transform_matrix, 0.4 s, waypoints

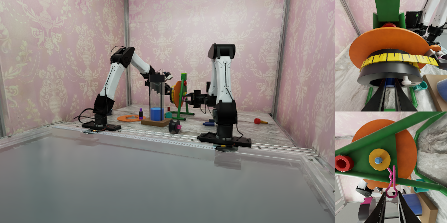R 318 -48 133, 29 96 -4, -10 -1 -100, 23. L 396 53 153, -7 -93 -36, -100 8 -2, 16. Camera -796 -343 273, 92 33 -19, 34 -94 0
right matrix: 0.953 -0.097 0.287 0.318 -0.289 -0.014 0.957 -0.048 -0.089 -0.995 -0.041 0.133; gripper: 0.023
left matrix: -0.046 -0.996 -0.072 0.396 -0.356 0.083 -0.931 0.053 0.933 -0.017 -0.358 0.153; gripper: 0.016

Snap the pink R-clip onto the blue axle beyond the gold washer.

right matrix: 0.954 -0.045 0.296 0.318 -0.297 -0.009 0.955 -0.047 -0.040 -0.999 -0.022 0.145; gripper: 0.000
left gripper: 0.000
